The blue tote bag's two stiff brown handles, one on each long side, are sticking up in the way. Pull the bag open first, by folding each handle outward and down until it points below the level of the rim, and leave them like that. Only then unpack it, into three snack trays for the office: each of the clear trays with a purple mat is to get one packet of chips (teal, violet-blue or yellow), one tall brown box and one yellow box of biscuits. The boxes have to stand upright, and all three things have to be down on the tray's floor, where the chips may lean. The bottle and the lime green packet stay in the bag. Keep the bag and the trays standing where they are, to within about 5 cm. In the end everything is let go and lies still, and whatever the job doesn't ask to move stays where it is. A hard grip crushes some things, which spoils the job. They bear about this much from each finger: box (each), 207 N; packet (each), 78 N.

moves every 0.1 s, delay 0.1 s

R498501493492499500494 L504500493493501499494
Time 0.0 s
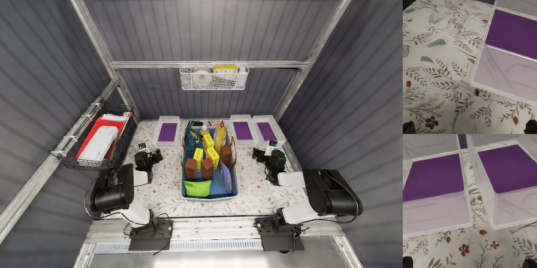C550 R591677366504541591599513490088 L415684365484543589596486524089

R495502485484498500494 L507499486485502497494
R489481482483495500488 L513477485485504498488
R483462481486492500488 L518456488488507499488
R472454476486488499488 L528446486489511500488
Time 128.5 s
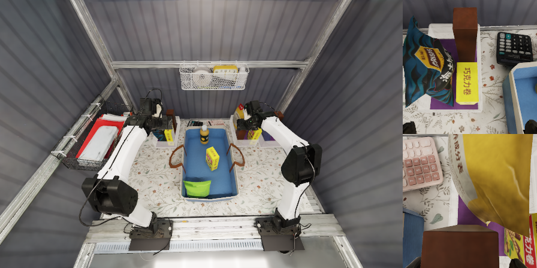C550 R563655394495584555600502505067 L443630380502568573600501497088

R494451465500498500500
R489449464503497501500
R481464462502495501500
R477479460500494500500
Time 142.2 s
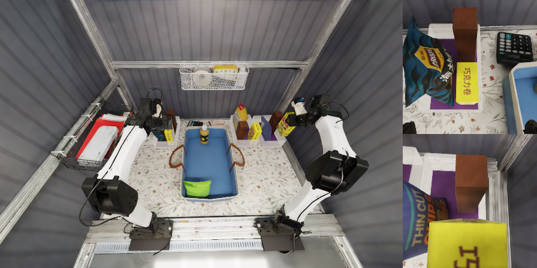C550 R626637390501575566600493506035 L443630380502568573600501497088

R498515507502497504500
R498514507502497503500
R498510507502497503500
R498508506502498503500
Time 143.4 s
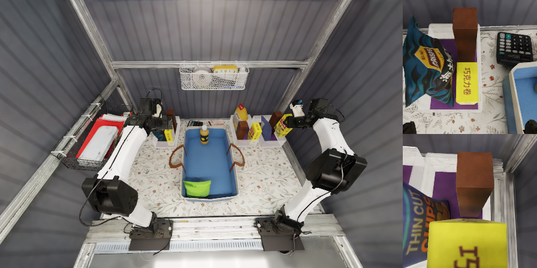C550 R626642392497574567600497508035 L443630380502568573600501497088

hold
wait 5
R501503501499500500500
R502508502498500500500
R504509503
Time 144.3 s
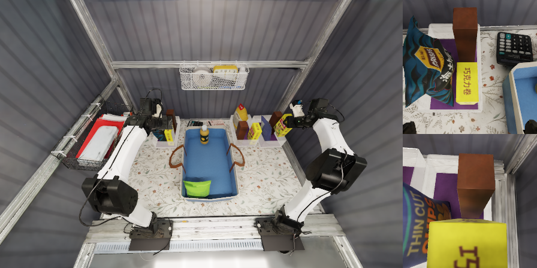C550 R626642392496574568600497509035 L443630380502568573600501497088

R505510503
R504519506496499500500
R502528509494499501500
R501535511493498501500
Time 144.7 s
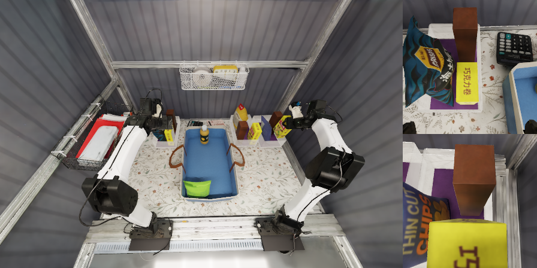C550 R626647393495576565600499508035 L443630380502568573600501497088

R501532510494498501500
R502521509496499500500
R501506508
R501502508500499498500
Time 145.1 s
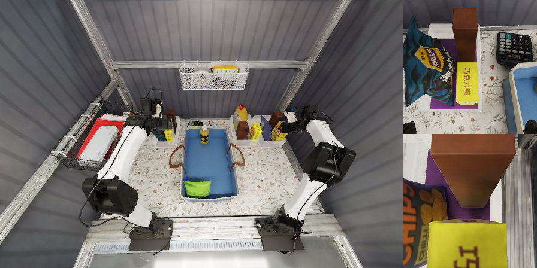C550 R627660394492581557600504508035 L443630380502568573600501497088

R502502508500499498500
R502504508
R502506508499499498500
R502505507
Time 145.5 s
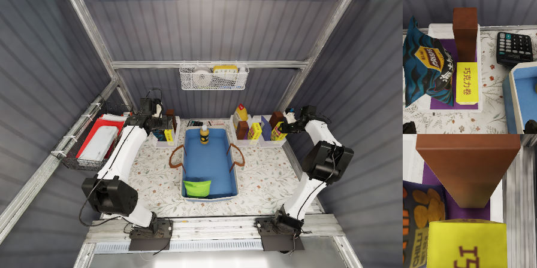C550 R627662395492582557600504508035 L443630380502568573600501497088

R501504506499499498500
R501503506
R501503506499499498500
R501501506
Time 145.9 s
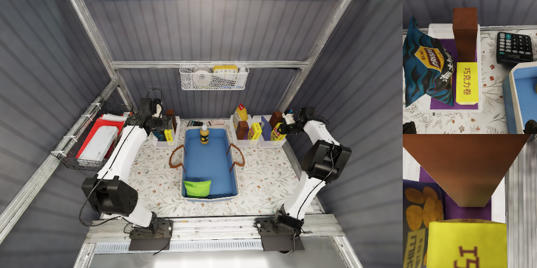C550 R628665395491583555600505508035 L443630380502568573600501497088

R501499506
R500497504
R500495504
R500495504
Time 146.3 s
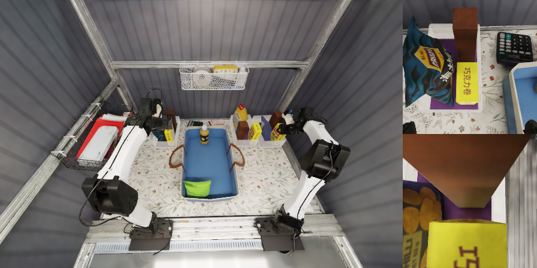C550 R628666396491583555600505508035 L443630380502568573600501497088

R500495504
R499497502
R498501499
R498503498
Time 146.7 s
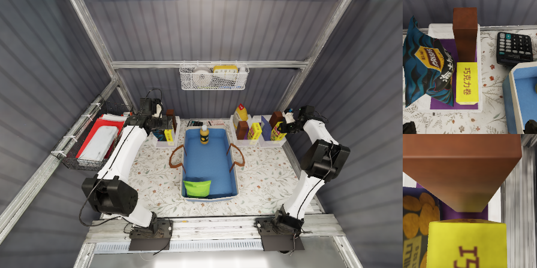C550 R628664397493582556600503508035 L443630380502568573600501497088

R499503498
R500502499
hold
hold
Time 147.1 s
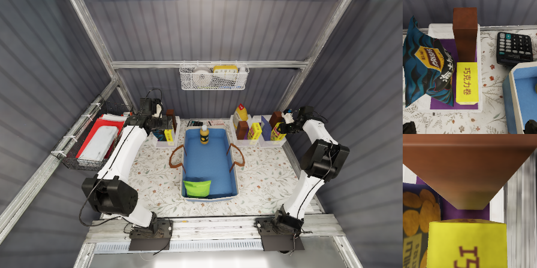C550 R628665397492583555600503509035 L443630380502568573600501497088

hold
hold
R500499500501500500526
R500499500501500500526
R500499500501500500516
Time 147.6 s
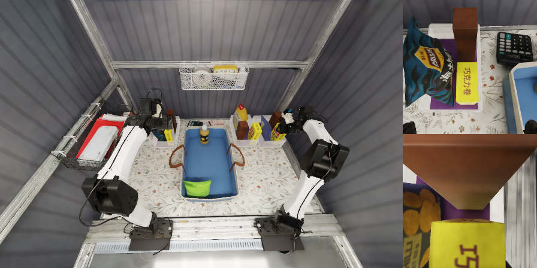C550 R628665397492583555600503509052 L443630380502568573600501497088

hold
hold
hold
R501493494499500501500
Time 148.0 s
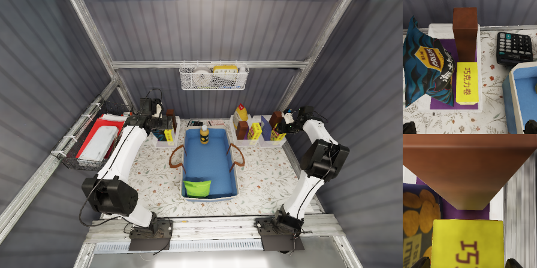C550 R628665397493583555600503509060 L443630380502568573600501497088

R502486487
R503475483499501501500
R502463481501501500500
R499449480504502499500
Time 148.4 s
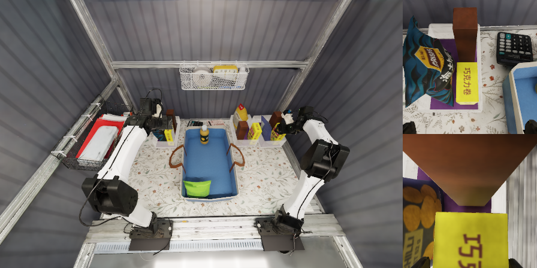C550 R628665395492585553600504509060 L443630380502568573600501497088

R496440481507502497500
R487436478510501498528
R481439475510501500528
R475445471510500501515
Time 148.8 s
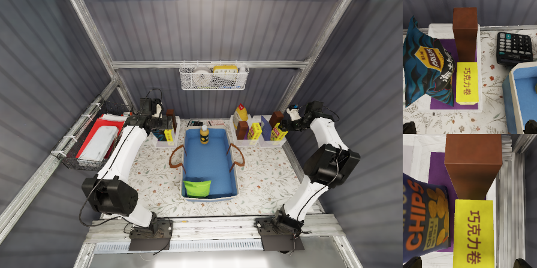C550 R627650390495580559600500508081 L443630380502568573600501497088

R470448471510500502500
R469455475510499503500
R472459479510499503500
R483473487507500503500
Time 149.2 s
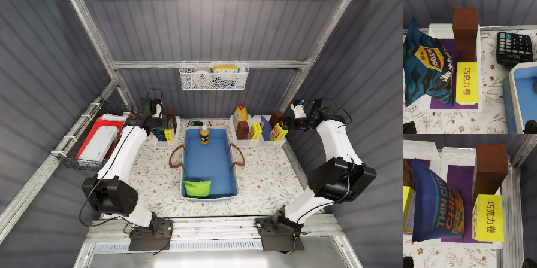C550 R619634382495574567600499509088 L443630380502568573600501497088

R491485494504500503500
R496493499502500502500
R497497499
R497496499
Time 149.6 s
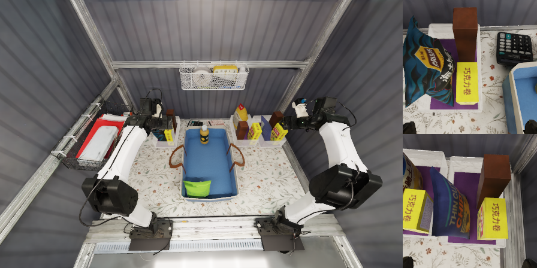C550 R616630380494571570600499510088 L443630380502568573600501497088

R497497499
R497497499
R498497499
R498496499
R499496499
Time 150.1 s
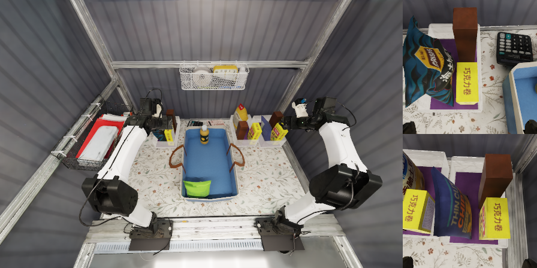C550 R616630380493571570600500510088 L443630380502568573600501497088

R499496499
R500497500
hold
hold
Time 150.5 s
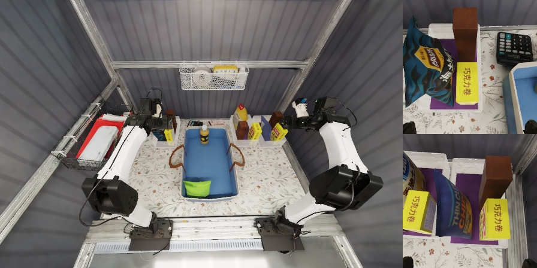C550 R615629379493571570600500510088 L443630380502568573600501497088

hold
hold
hold
hold
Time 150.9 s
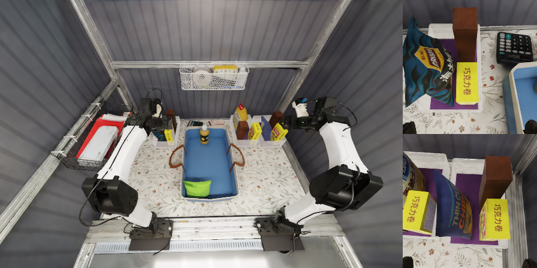C550 R616629379493571570600500510088 L443630380502568573600501497088

hold
hold
hold
hold
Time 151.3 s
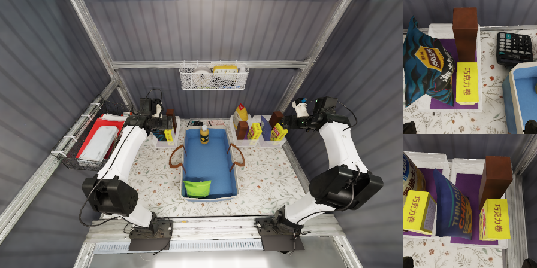C550 R616629379493571570600500510088 L443630380502568573600501497088

hold
hold
hold
hold
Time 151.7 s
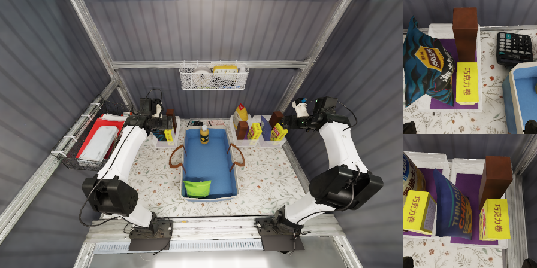C550 R616629379493571570600500510088 L443630380502568573600501497088

done
